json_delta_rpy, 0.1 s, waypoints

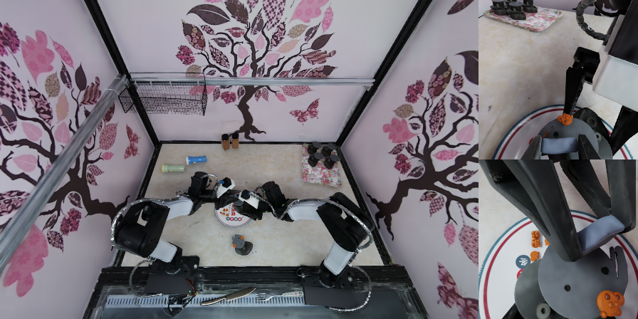R 251 36 66, 14 81 -57, 98 -17 -1, 55. L 277 82 119, 27 -88 -39, -95 -31 4, 29. Camera -145 37 903, 63 4 -78, 7 -100 1

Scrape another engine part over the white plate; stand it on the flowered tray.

{"right": {"position": {"x": 0.8, "y": 0.1, "z": -0.2}, "rotation": {"roll": 0.1, "pitch": -0.2, "yaw": -0.2}, "grip": 0.15}, "left": {"position": {"x": 3.5, "y": -16.7, "z": -11.6}, "rotation": {"roll": -0.3, "pitch": -0.4, "yaw": -0.8}, "grip": 0.00}}
